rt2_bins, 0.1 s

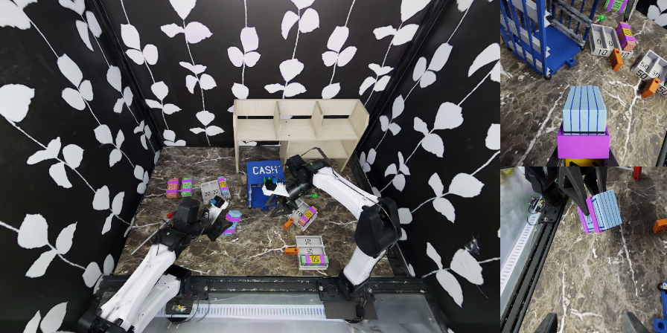R 237 -27 186, -32 72 -61, 95 22 -24, 55. L 201 140 147, 42 -72 -55, -75 -62 24, 26. Camera -134 55 883, 64 0 -77, 1 -100 1

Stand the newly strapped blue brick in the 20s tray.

0 132 122 126 124 128 124 101 132 130 127 130 131 133 228
